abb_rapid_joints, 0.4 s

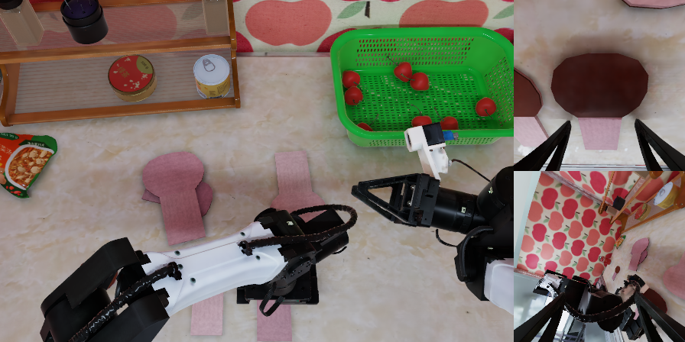R joints -3 83 30 54 -77 66, 302 -152 229, 26 96 -1, 39 -11 -92, 93. L joints -58 122 88 -56 0 -58, 212 -31 19, 0 1 -100, -1 -100 -1, 85. Camera 0 1 848, 48 0 -88, -1 -100 0
T_ROB_R: MoveAbsJ [-2.9,83.3,29.8,53.7,-77.2,66.1], vmax, fine, tool0;
T_ROB_R: g_MoveTo 93.4;
T_ROB_L: MoveAbsJ [-57.8,122.5,87.8,-55.7,-0.4,-58.1], vmax, fine, tool0;
T_ROB_L: g_MoveTo 85.2;

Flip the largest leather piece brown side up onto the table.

T_ROB_R: g_MoveTo 93.3;
T_ROB_L: MoveAbsJ [-57.4,118.0,97.4,-69.7,-0.3,-57.9], vmax, fine, tool0;
T_ROB_L: g_MoveTo 92.7;
